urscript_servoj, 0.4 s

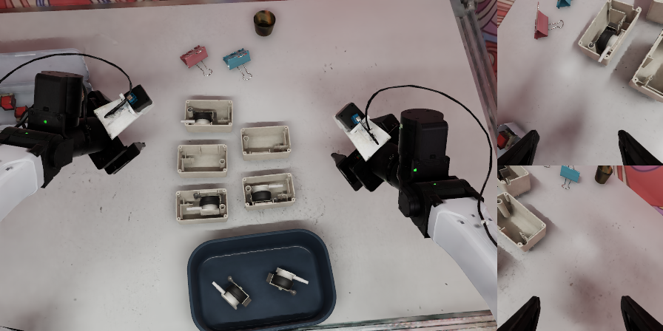R joints 7 82 42 -5 -14 -36, 371 -218 103, 66 33 -68, 64 -71 28, 78. L joints -10 94 57 -17 16 45, 396 187 93, 51 -38 -77, -79 -57 -24, 75. Camera 10 -15 878, 38 -2 -93, 1 -100 2
servoj([0.1188, 1.4385, 0.7353, -0.0792, -0.2521, -0.6352]) # right
rq_move(43) # right
servoj([-0.1712, 1.6434, 1.0017, -0.3037, 0.2743, 0.7770]) # left
rq_move(50) # left

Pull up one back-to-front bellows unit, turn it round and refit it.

servoj([0.2725, 1.7229, 1.1336, -0.7657, -0.6139, -1.2517]) # right
rq_move(42) # right
servoj([-0.2811, 2.0575, 1.6531, -1.0475, 0.5562, 1.4386]) # left
rq_move(165) # left
